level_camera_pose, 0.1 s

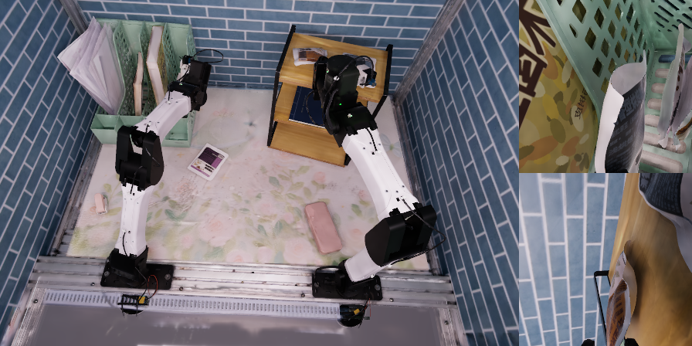R 178 567 638, -2 22 98, 7 97 -22, 16. L -257 811 766, -49 57 66, 86 43 27, 6. Camera 959, 2 87 48, 100 -3 0
R544642410498522598507597478016 L436703441451557566586543527006

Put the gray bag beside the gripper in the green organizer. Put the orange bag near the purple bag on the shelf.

R545645412500529596507595471017 L435707443448554566584543532000
